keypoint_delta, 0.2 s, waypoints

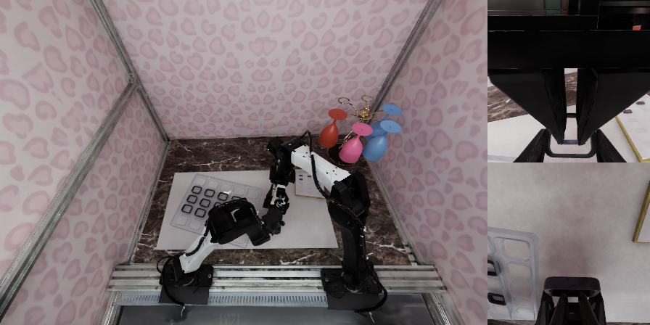R 113 778 461, -11 99 -1, 98 11 -16, 12. L 109 792 453, 18 1 98, 98 11 -18, 47. Camera 887, -4 79 61, 100 5 0

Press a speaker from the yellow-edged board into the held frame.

R497518504518502489493498493 L500500500457496508543505492
